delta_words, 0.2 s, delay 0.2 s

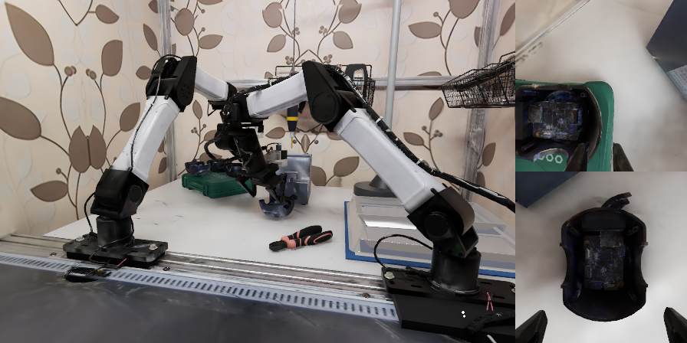R 24 221 831, 30 91 28, 70 -1 -72, 97. L -49 160 1094, 24 88 41, 66 17 -73, 19. Camera 287, 0 18 98, 100 0 0

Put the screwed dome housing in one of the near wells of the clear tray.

R right 1 near 1 tipaway 0 open 1 L right 0 tipaway 0 close 1
